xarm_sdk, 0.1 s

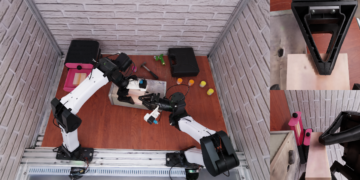R 259 -47 222, 21 98 -2, 4 2 100, 20. L 275 -11 238, -12 -55 -82, -98 20 1, 87. Camera -94 -28 961, 48 2 -88, 6 -100 1
right.set_servo_cartesian([258.9, -46.9, 221.6, 91.4, -2.3, 168.0])
right.set_gripper_position(197)
left.set_servo_cartesian([275.5, -11.0, 237.7, 179.5, -34.4, -101.4])
left.set_gripper_position(837)

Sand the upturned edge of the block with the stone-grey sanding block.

right.set_servo_cartesian([259.7, -47.0, 224.3, 90.8, -2.3, 167.8])
right.set_gripper_position(52)
left.set_servo_cartesian([283.9, 10.6, 248.9, 180.6, -36.0, -99.0])
left.set_gripper_position(850)
